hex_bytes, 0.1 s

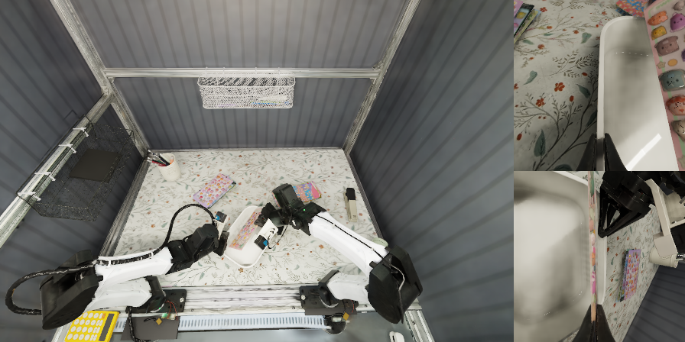R 2 726 349, -69 70 17, -61 -69 38, 3. L -124 810 339, 44 65 62, 86 -10 -51, 6. Camera 876, 0 77 64, 100 0 0

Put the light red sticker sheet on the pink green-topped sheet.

800800800800800800FFF800800800800800800FFF
